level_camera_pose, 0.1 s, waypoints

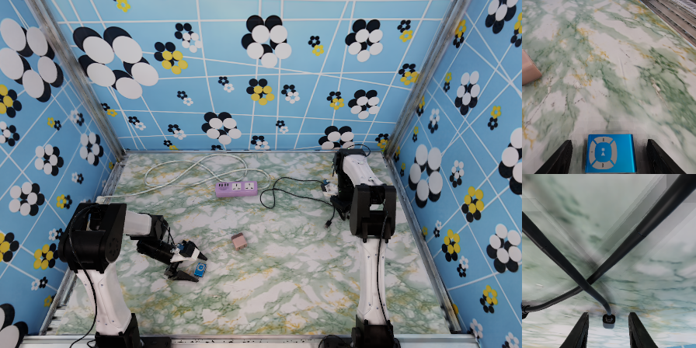R 302 878 547, 18 95 -26, 82 0 58, 35. L -205 880 351, 83 52 -22, -25 -1 -97, 68. Camera 893, -1 77 64, 100 1 0
R575720387518595474582500558035 L449720338583552478475499403068

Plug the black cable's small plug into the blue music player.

R576720387519595475582499558000 L449720338583552478475499403003
